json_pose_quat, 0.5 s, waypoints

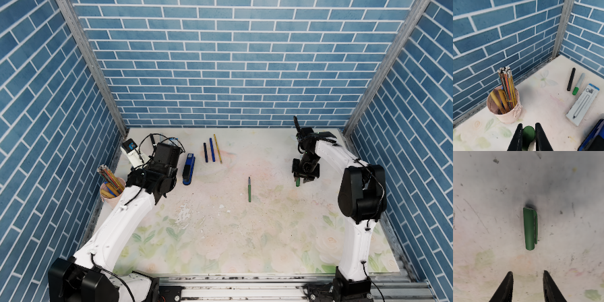R 413 -252 62, 1 1 -100, -26 -97 -1, 29. L 328 349 267, 58 68 -45, 76 -65 0, 12. Camera -120 73 888, 64 -2 -77, -1 -100 1
{"right": {"position": [0.413, -0.252, 0.062], "rotation": [0.005, -0.992, 0.129, -0.004], "gripper": 0.029}, "left": {"position": [0.328, 0.349, 0.267], "rotation": [0.221, -0.772, -0.356, -0.478], "gripper": 0.012}}

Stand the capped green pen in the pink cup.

{"right": {"position": [0.410, -0.254, 0.059], "rotation": [0.001, -0.991, 0.130, 0.002], "gripper": 0.030}, "left": {"position": [0.348, 0.467, 0.272], "rotation": [0.251, -0.737, -0.419, -0.468], "gripper": 0.000}}
